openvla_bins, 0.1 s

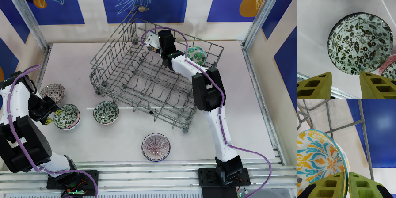R 81 -311 1108, -2 -62 79, 36 -74 -57, 4. L -390 72 899, 19 43 88, 66 -72 22, 32. Camera 938, -1 -52 -86

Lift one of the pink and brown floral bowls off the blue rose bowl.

128 128 128 128 128 128 0 130 129 127 128 121 115 88
